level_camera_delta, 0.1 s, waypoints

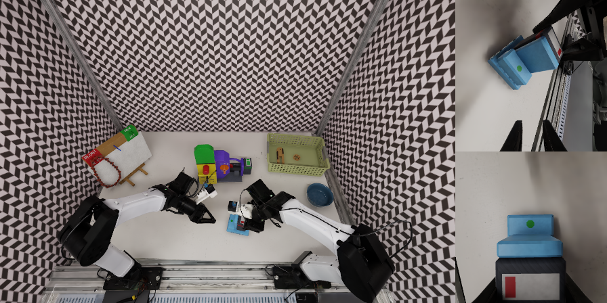R 72 805 298, -40 91 9, 21 0 98, 54. L -65 787 296, 79 57 -24, 34 -72 -60, 20. Camera 878, 0 78 63, 100 0 0

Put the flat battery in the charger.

R505522495498500497495 L501499500500500500501
